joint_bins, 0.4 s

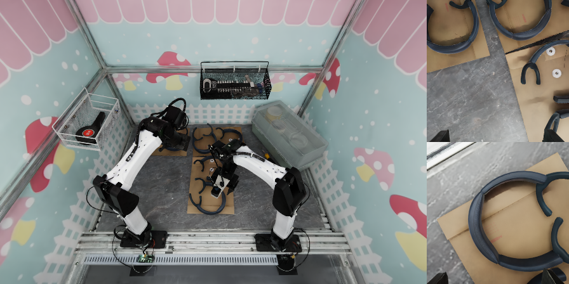R joints 43 105 92 -82 -20 -110, 193 -42 147, -30 20 -93, 46 88 4, 69. L joints -26 97 109 -76 -8 -8, 355 159 268, 44 -6 -90, -25 -97 -6, 70. Camera -151 -6 914, 63 1 -78, 2 -100 1

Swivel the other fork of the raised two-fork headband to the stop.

128 128 128 128 128 128 193 128 128 128 128 128 128 193
